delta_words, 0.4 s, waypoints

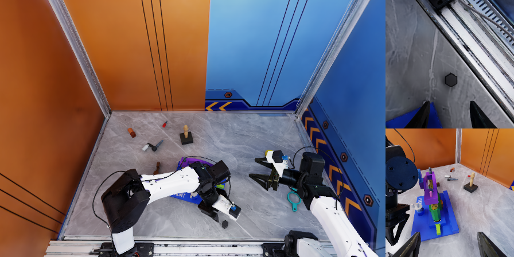R 232 668 381, -85 24 46, 48 1 88, 68. L 97 792 257, 40 86 -31, -62 0 -79, 52. Camera 872, -1 75 66, 100 1 0

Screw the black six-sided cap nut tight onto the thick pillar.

R right 0 tipaway 0 close 1 L right 23 down 59 near 22 tipleft 1 close 1
